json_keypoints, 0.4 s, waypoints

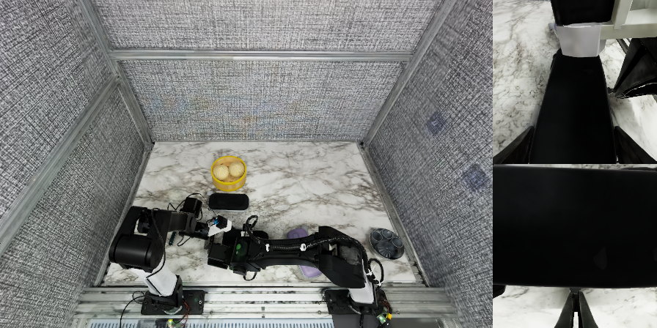R 132 62 29, 32 -6 -95, -8 -100 4, 4. L 205 123 39, -7 -90 -44, -100 5 4, 79. Camera -121 68 877, 64 -1 -77, 0 -100 0
{"right": {"points": [94.0, 68.9, 142.3, 132.7, 73.6, 28.2, 130.8, 49.9, 29.1]}, "left": {"points": [213.1, 230.7, 91.0, 155.8, 125.6, 40.7, 254.5, 120.3, 36.7]}}

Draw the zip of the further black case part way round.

{"right": {"points": [95.0, 73.7, 137.4, 136.6, 79.7, 24.6, 135.0, 59.8, 24.7]}, "left": {"points": [213.6, 229.7, 90.9, 165.4, 126.0, 36.6, 246.1, 120.4, 35.8]}}
